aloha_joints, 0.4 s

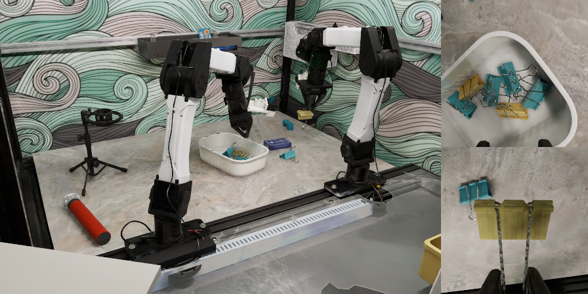R joints -5 81 76 -76 0 6, 262 -326 190, 13 -2 -99, -17 -98 -1, 15. L joints -53 107 91 -52 5 63, 253 -56 152, 15 -36 -92, -86 41 -30, 35. Camera -756 567 603, 81 -43 -39, -47 -88 0
[-0.924, 1.874, 1.589, -0.902, 0.093, 1.103, 0.38, -0.083, 1.419, 1.318, -1.328, 0.003, 0.100, 0.16]

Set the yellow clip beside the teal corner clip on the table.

[-0.961, 1.910, 1.538, -0.796, 0.016, 0.929, 0.29, -0.117, 1.397, 1.147, -1.177, 0.006, 0.068, 0.00]
